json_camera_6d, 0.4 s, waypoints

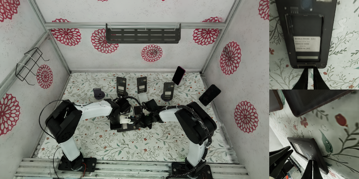R 13 227 906, -68 46 57, 70 63 34, 1. L -111 235 895, 2 62 79, 15 78 -61, 10. Camera 867, -2 -63 -78
{"right": {"position": [0.013, 0.227, 0.906], "rotation": [0.205, -0.629, 0.750, 0.699, 0.630, 0.338], "gripper": 0.001}, "left": {"position": [-0.111, 0.235, 0.895], "rotation": [0.989, -0.125, 0.079, 0.147, 0.778, -0.611], "gripper": 0.010}}

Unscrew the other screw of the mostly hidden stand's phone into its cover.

{"right": {"position": [0.016, 0.230, 0.908], "rotation": [0.215, -0.624, 0.752, 0.710, 0.628, 0.318], "gripper": 0.002}, "left": {"position": [-0.113, 0.236, 0.894], "rotation": [0.989, -0.118, 0.089, 0.147, 0.774, -0.616], "gripper": 0.010}}
